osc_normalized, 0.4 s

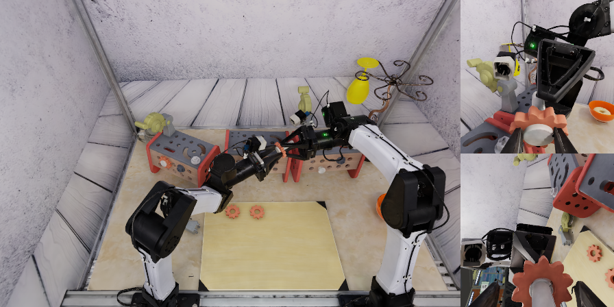R 390 -56 266, -10 97 -21, 25 -18 -95, 67. L 382 -28 256, 46 -87 16, -88 -47 -4, 26. Camera -125 94 848, 65 2 -76, 1 -100 -2

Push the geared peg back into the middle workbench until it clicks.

[0.070, -0.068, -0.001, -0.119, -0.186, 0.058, -0.44, -0.118, 0.143, -0.104, -0.010, 0.040, 0.144, 0.80]
